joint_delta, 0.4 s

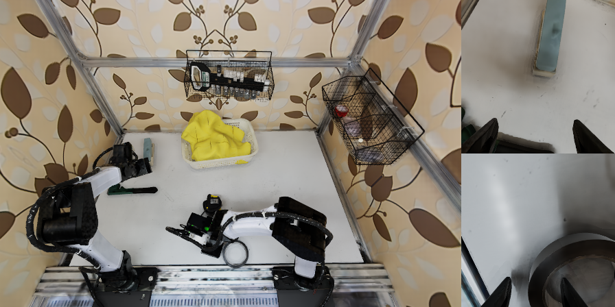R joints 70 103 58 -35 -1 -4, 108 14 20, 4 17 -98, 97 -26 0, 49. L joints 5 96 56 -14 -3 -13, 419 348 92, 60 10 -79, 29 -95 10, 77. Camera -125 -55 859, 63 0 -77, -1 -100 0

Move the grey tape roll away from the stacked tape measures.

R500501500500500500499 L483504465635484589501
